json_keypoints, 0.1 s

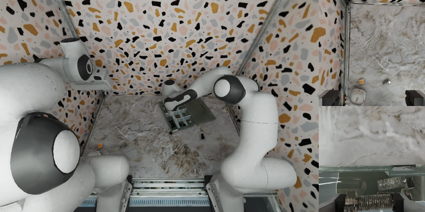R 555 -7 45, 0 0 -100, 95 33 0, 50. L 390 406 383, 0 0 -100, 3 -100 0, 78. Camera -131 68 894, 65 -1 -76, 0 -100 1
{"right": {"points": [555.1, -7.5, 164.7, 522.3, -18.7, 44.7, 588.2, 4.1, 44.8]}, "left": {"points": [390.1, 406.5, 502.5, 391.1, 357.1, 382.7, 388.0, 454.9, 382.3]}}

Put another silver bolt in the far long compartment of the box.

{"right": {"points": [555.1, -7.3, 165.0, 516.8, -20.5, 44.9, 593.8, 6.2, 45.0]}, "left": {"points": [390.2, 406.5, 502.5, 390.9, 357.0, 382.7, 387.9, 454.9, 382.3]}}
